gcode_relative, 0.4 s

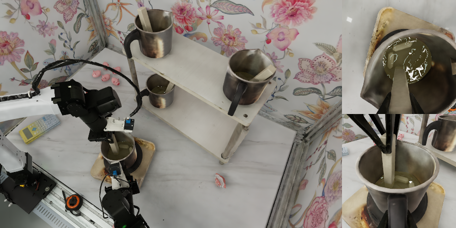R 188 -19 126, 68 67 -31, 70 -71 1, 18. L 252 68 167, 7 -20 -98, -86 -51 4, 23. Camera 51 -301 880, 47 28 -84, 51 -86 0

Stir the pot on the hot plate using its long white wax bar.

T1 G91 G1 X0.0 Y0.0 Z0.0 A0.0 B0.0 C0.0 S0.0
T2 G91 G1 X-8.9 Y-7.3 Z-1.1 A0.0 B0.2 C0.1 S0.0
